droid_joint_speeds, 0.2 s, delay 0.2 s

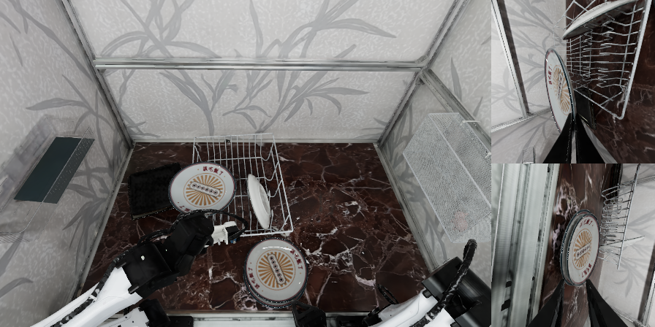R joints 117 79 31 -41 56 5, 42 -83 67, 74 39 -55, 53 17 83, 29. L joints -51 47 47 -40 -36 59, 232 179 238, 85 -10 -52, -52 -2 -85, 4. Camera -117 65 882, 64 -1 -77, 0 -100 1

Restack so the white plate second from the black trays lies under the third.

[0.00, 0.03, 0.00, 0.01, 0.03, 0.00, 0.70, 0.00, 0.00, 0.00, 0.00, 0.00, 0.00, 1.00]
